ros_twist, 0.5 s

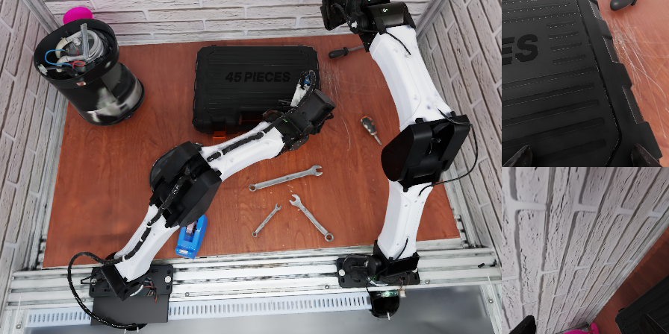R 621 -179 308, 84 29 -45, -37 -30 -88, 75. L 431 -142 92, 72 -22 -65, -26 -97 4, 75. Camera -21 19 856, 35 -2 -94, -4 -100 1

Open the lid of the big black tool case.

right_twist: {linear: {x: -0.143, y: -0.023, z: -0.116}, angular: {x: -0.09, y: -0.01, z: 0.19}}
right_gripper: {position: 0.075}
left_twist: {linear: {x: -0.003, y: 0.235, z: 0.098}, angular: {x: -0.83, y: 0.19, z: 0.31}}
left_gripper: {position: 0.075}
